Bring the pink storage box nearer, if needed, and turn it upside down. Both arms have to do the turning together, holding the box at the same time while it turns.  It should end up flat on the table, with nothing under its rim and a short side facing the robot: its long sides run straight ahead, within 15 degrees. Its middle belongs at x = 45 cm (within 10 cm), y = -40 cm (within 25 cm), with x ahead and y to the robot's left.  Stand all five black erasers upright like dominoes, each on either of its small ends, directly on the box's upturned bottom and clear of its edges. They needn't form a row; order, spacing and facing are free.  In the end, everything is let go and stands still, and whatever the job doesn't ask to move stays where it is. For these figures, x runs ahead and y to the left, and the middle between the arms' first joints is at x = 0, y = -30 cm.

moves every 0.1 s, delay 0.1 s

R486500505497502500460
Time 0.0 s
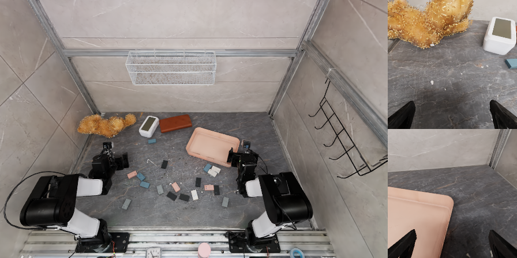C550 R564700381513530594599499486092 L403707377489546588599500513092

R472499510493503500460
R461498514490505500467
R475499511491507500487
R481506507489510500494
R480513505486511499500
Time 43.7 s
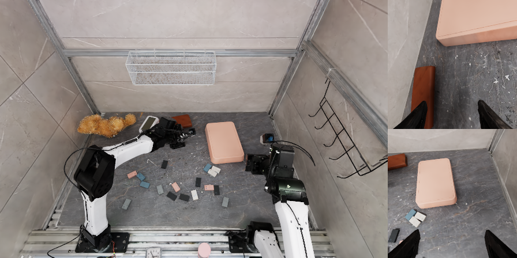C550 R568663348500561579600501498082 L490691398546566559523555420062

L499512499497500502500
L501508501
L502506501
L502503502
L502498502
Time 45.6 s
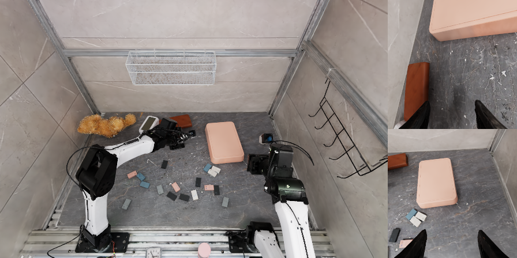C550 R565663348499562578600501501055 L489695397544570557524552418049

R472523498478506501500 L480506485483477502500
R476524496477509500500 L477507483481475503500
R477524494477509500500 L475506482481474504500
R477525493477509500500 L474506482481474504500
R477524492477509500500 L473510480479473505500
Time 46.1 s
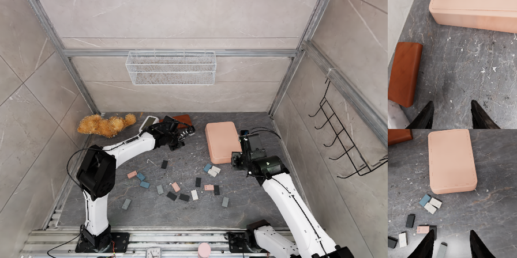C550 R549672350496581559600503502045 L485694394532579552543536418044

R475523491477508500500 L472514479478473506500
R475524491477508499500 L472516478478473506500
R475525490477507499500 L470518476478474506500
R474525490476506499500 L470518475478474507500
R472525489476505500500 L470516476478474507500
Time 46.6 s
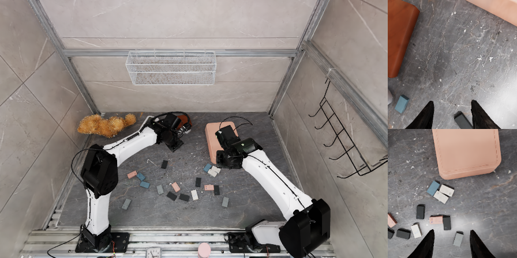C550 R536680351498593536600503497045 L480696388518590539565519426044

R471525488475505500500 L471514477478474507500
R471526487474504501500 L469514477478474507500
R472526486474504500500 L468515476478473507500
R472527485473504500500 L468516475477473507500
R472527483473504500500 L470516474477474506500
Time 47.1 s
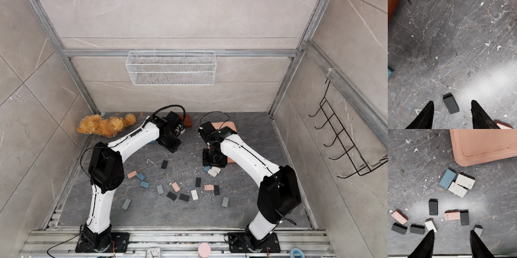C550 R523690353497599512600503493045 L474699384506597523583507445044

R475526483473503500500 L473515475478475506500
R480524482475503499500 L475514476479478505500
R486519481478503498500 L478512478482481505500
R491517481481502498500 L481512480484485505500
R495514481484502498500 L483512481487488505500
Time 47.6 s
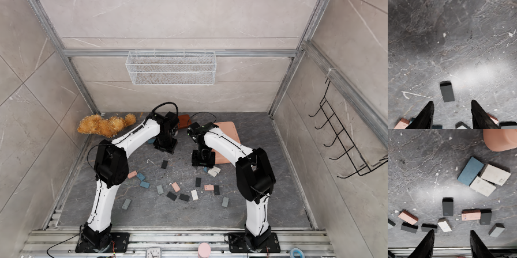C550 R512699353495599490599504490045 L468703380502600504594500466044

R498513483486501497500 L484512484489490505500
R499512483487501497500 L485511485490492505500
R499511485488501497500 L484511486490493505500
R500510484489501497500 L484512485490493505500
R500510485489501497500 L485512486491494505500
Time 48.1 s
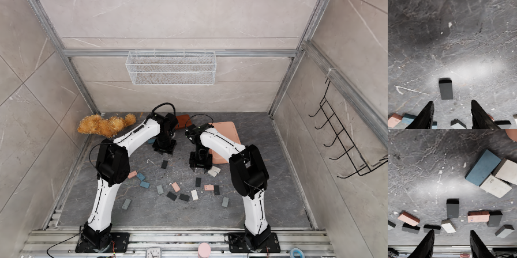C550 R510703352494598482599504490045 L467706378502600498597498475044

R500510486489501497500 L485511486491494505500
R501509487490501496500 L485511485491495505500
R502506487491501496500 L485510486492496505500
R503503486492501496500 L485509486492497505500
R504502486492501497500 L485508486492497506500
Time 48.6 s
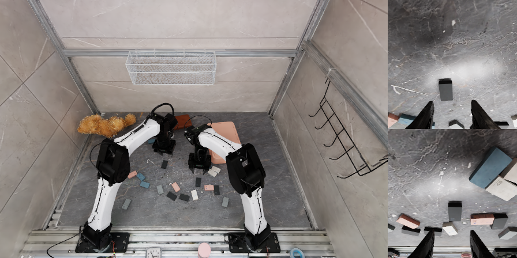C550 R508706352494598479599504489045 L467707378503600496597497478044

R504502486492501497500 L485508486492497506500
R504502486492501496500 L485508486493497506500
R505502487493500496500 L487507488494498505500
R505502489494500497500 L491504491496499504500
R504500493496500498500 L495501496
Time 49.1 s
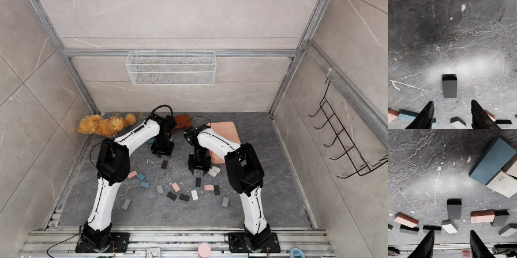C550 R509706350496597475599501489045 L464709375500600491598498480044

R503499496 L498500498
R502500498
hold
hold
hold
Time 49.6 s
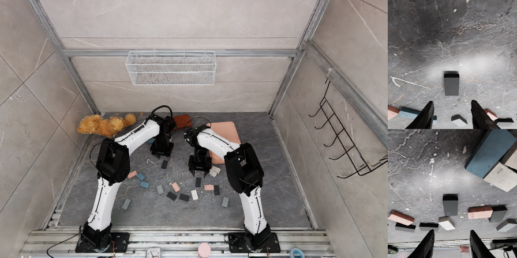C550 R509706349497596472599500489045 L464709374499599489598499481044

hold
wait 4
R498510500 L500508499498500501500
R497518498500498500500 L500515497497500501500
R496524498 L500520496495500502500
R496525496 L500522496495500502500
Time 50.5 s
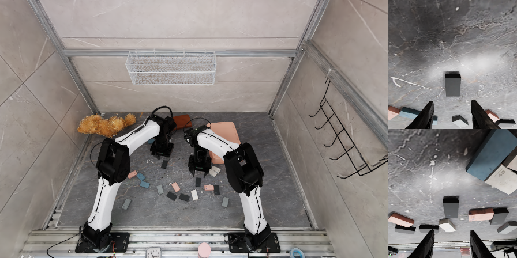C550 R509708349497596472599499489045 L463710373497599488598500481044

R496521498 L501520498497500501500
R497517500 L502516500
R497515501 L503513501
R498515500 L503512503
R499512499 L503511502
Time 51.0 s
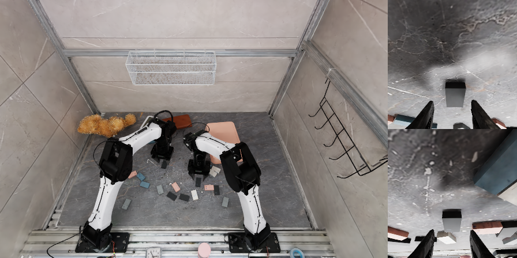C550 R509714348498596472599499490045 L462716372495599484598502481044

R499511499 L503512502
R499511499 L503512502
R499511499 L503512502
R499510498 L503510502
R499507498 L503507501
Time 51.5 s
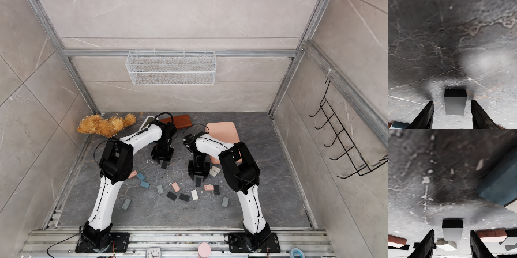C550 R509717348498596472599499490045 L462719372495599484598502481044

R500505498 L502506501
R500505497 L502505501
R500505497 L502504501
R500504498 L502503500
R499502499 L502501500
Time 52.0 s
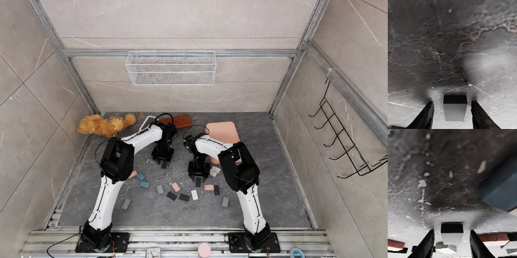C550 R509718348498596472599499490045 L463720372495599484598502481044

hold
hold
hold
hold
R500499500500499500460
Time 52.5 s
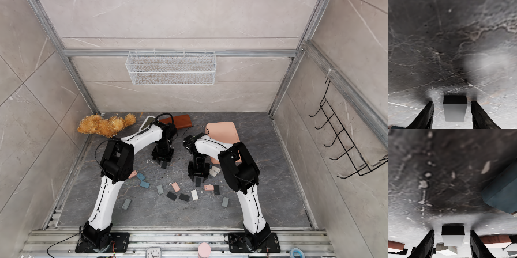C550 R508719348498596472600500490045 L463720372495599484598502481044

R500499500500499500460
R500499500500499500477
R500499500500500500478
R500499500500500500478
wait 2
R503492505503499498490
R505485510507498497490
R507473518515497498490
R508462527522495499490
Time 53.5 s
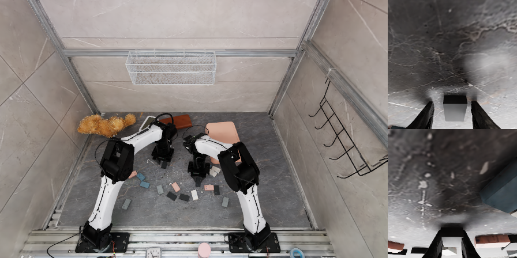C550 R509719348499596473600499491023 L463720372495599484598502481044

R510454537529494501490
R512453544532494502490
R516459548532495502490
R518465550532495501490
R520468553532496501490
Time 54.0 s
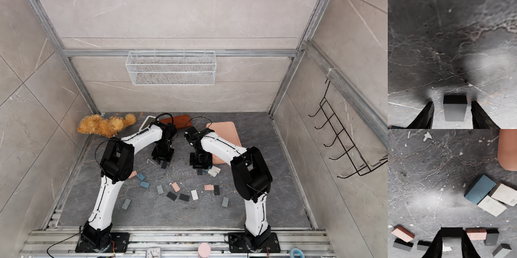C550 R511706358497600502600503497013 L463720372495599484598502481044

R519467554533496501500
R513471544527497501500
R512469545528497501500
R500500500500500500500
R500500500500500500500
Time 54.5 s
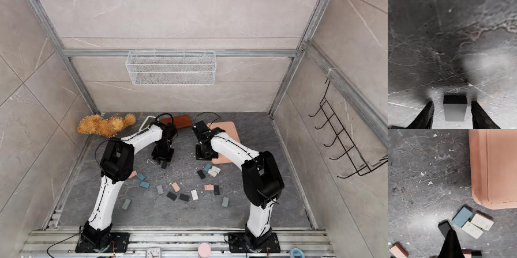C550 R517701370495596526600504502000 L463720372495599484598502481044

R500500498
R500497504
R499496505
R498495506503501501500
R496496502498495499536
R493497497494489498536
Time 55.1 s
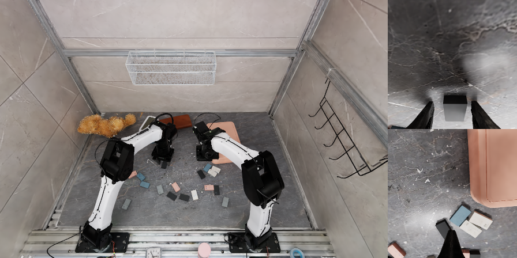C550 R518702369496597523600503502007 L463720372495599484598502481044

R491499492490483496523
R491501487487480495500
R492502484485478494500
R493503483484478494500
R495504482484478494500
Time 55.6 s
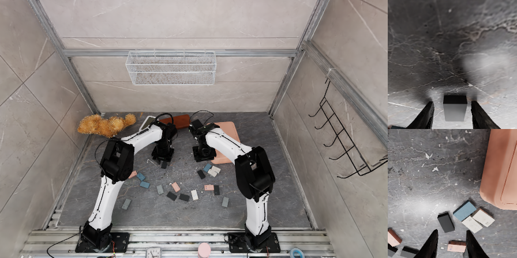C550 R514702367498600510598500521036 L463720372495599484598502481044

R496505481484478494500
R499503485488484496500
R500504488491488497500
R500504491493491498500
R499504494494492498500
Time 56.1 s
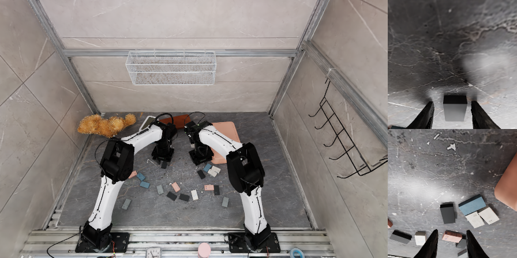C550 R513705362504600494592499540036 L463720372495599484598502481044

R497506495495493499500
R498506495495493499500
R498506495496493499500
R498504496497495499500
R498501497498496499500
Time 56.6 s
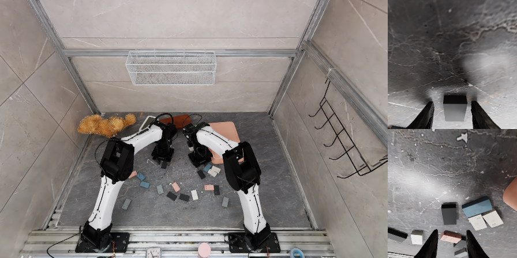C550 R513708361506599489589499547036 L463720372495599484598502481044

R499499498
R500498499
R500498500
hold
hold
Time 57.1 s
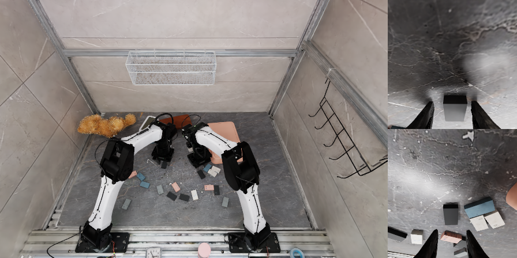C550 R512708360507599489588499548036 L463720372495599484598502481044

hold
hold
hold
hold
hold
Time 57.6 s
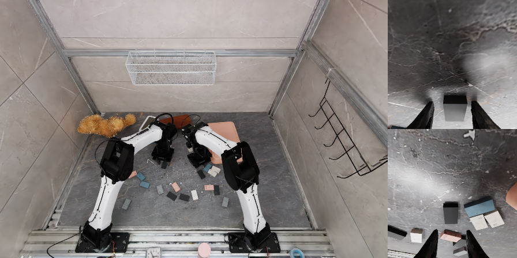C550 R512708360508599488587499549036 L463720372495599484598502481044

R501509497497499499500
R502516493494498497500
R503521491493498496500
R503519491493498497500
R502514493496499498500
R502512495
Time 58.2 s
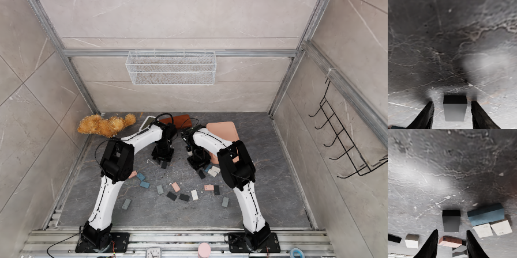C550 R513714358511598482586499551036 L463720372495599484598502481044

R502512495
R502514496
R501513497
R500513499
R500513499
